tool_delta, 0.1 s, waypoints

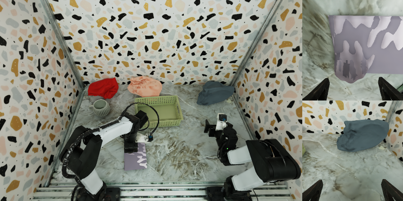R 378 770 489, 8 25 97, 100 -7 -7, 94. L -104 814 365, -13 99 3, 14 5 -99, 78. Camera 881, 1 77 64, 100 -1 0

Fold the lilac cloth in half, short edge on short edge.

R500500500 L496488496507494503499
